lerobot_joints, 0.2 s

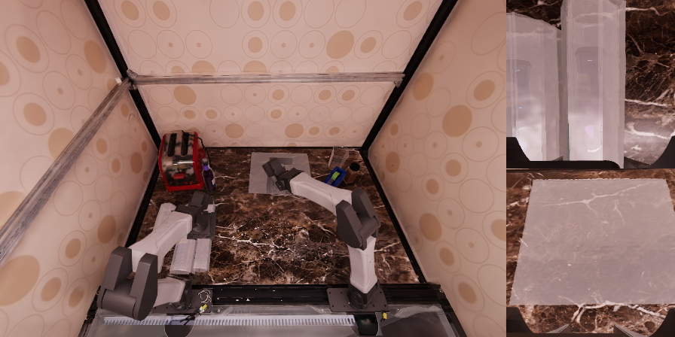R joints 37 117 92 -33 25 34, 413 -54 74, 63 -5 -78, -7 -100 1, 50. L joints -14 76 41 -40 -4 -13, 211 254 34, 28 0 -96, 0 -100 1, 52. Camera -125 62 876, 64 -1 -77, -1 -100 0
{"right_j1.pos": 37.0, "right_j2.pos": 117.3, "right_j3.pos": 91.9, "right_j4.pos": -33.4, "right_j5.pos": 24.6, "right_j6.pos": 33.6, "right_grip.pos": 67, "left_j1.pos": -13.7, "left_j2.pos": 75.8, "left_j3.pos": 41.3, "left_j4.pos": -39.6, "left_j5.pos": -3.7, "left_j6.pos": -13.1, "left_grip.pos": 70}

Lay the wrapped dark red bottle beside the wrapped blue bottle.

{"right_j1.pos": 37.0, "right_j2.pos": 117.3, "right_j3.pos": 91.9, "right_j4.pos": -33.4, "right_j5.pos": 24.7, "right_j6.pos": 33.8, "right_grip.pos": 68, "left_j1.pos": -13.7, "left_j2.pos": 77.3, "left_j3.pos": 39.9, "left_j4.pos": -39.2, "left_j5.pos": -3.6, "left_j6.pos": -13.2, "left_grip.pos": 17}
